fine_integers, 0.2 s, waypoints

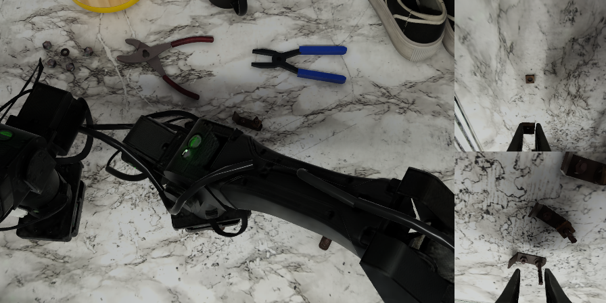R 204 47 40, 0 2 -100, 18 -98 -2, 25. L 193 242 76, -1 0 -100, 100 -7 -1, 12. Camera -1 9 858, 35 2 -94, 1 -100 -1
20397,4720,4006,-31105,-2829,-65,2462,19276,24156,7606,-22906,-21425,136,1175

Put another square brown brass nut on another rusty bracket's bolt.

19991,2693,7081,-31290,-2577,76,3826,19271,24143,7605,-22915,-21413,132,0
